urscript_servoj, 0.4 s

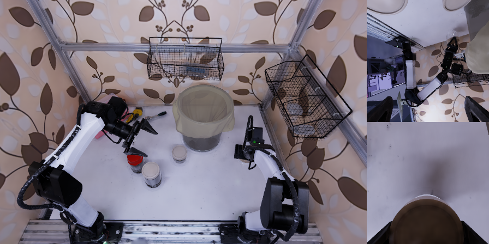R joints -7 82 50 -31 5 3, 331 -360 85, 45 -13 -88, -21 -98 4, 80. L joints -16 96 98 -86 59 -84, 260 83 286, -18 -83 -52, 93 -32 19, 92. Camera -131 -54 895, 64 1 -77, 1 -100 0
servoj([-0.1283, 1.4350, 0.8784, -0.5363, 0.0843, 0.0531]) # right
rq_move(35) # right
servoj([-0.2815, 1.6805, 1.7154, -1.5089, 1.0215, -1.4680]) # left
rq_move(2) # left

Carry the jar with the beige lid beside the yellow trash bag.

servoj([-0.1320, 1.4520, 0.8569, -0.5083, 0.0329, 0.0390]) # right
rq_move(72) # right
rq_move(0) # left
